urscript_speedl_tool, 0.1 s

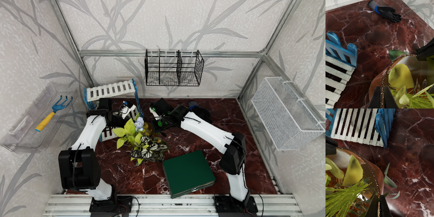R -33 686 452, -41 86 31, 83 20 52, 5. L -150 685 476, 71 63 32, 62 -34 -71, 6. Camera 883, 0 76 65, 100 -1 0

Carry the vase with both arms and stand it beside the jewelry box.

speedl(in_tool([0.031, -0.009, -0.031, 0.03, 0.06, 0.02]), a=5) # right
rq_move(255) # right
speedl(in_tool([0.041, 0.008, -0.026, 0.05, 0.04, 0.03]), a=5) # left
rq_move(255) # left
